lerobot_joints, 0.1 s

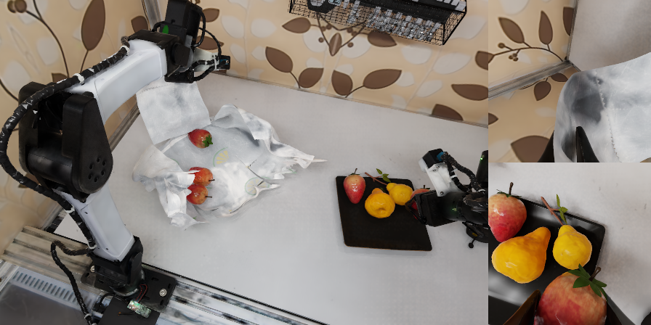R joints -4 84 50 -27 -18 -32, 342 -273 87, 48 28 -83, 53 -85 2, 55. L joints -2 96 85 -31 -26 80, 471 358 238, 68 41 -61, -62 -14 -77, 13. Camera -117 3 710, 57 18 -80, 30 -95 0
{"right_j1.pos": -4.2, "right_j2.pos": 83.7, "right_j3.pos": 50.0, "right_j4.pos": -27.0, "right_j5.pos": -18.2, "right_j6.pos": -31.6, "right_grip.pos": 59, "left_j1.pos": -1.7, "left_j2.pos": 96.3, "left_j3.pos": 85.1, "left_j4.pos": -31.1, "left_j5.pos": -25.6, "left_j6.pos": 79.5, "left_grip.pos": 14}

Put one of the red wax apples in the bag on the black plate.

{"right_j1.pos": -4.5, "right_j2.pos": 86.6, "right_j3.pos": 43.9, "right_j4.pos": -17.6, "right_j5.pos": -20.4, "right_j6.pos": -33.2, "right_grip.pos": 52, "left_j1.pos": -1.7, "left_j2.pos": 96.3, "left_j3.pos": 85.1, "left_j4.pos": -31.1, "left_j5.pos": -25.6, "left_j6.pos": 79.5, "left_grip.pos": 0}
